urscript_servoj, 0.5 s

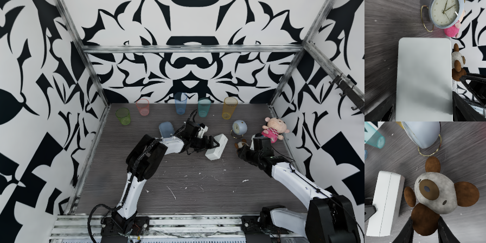R joints 8 69 35 -17 -5 34, 311 -250 91, 61 17 -77, -28 -87 -41, 31. L joints -38 125 79 7 39 -45, 368 -109 61, 10 -86 -51, -25 -51 82, 77. Camera -121 69 890, 62 -1 -78, -1 -100 1
servoj([0.1407, 1.2002, 0.6147, -0.3040, -0.0817, 0.5981]) # right
rq_move(166) # right
servoj([-0.6665, 2.1871, 1.3787, 0.1274, 0.6756, -0.7805]) # left
rq_move(37) # left

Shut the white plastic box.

servoj([0.2190, 1.1554, 0.5822, -0.3126, -0.0334, 0.6593]) # right
rq_move(182) # right
servoj([-0.5915, 2.2646, 1.2669, 0.5745, 0.9319, -1.0813]) # left
rq_move(65) # left
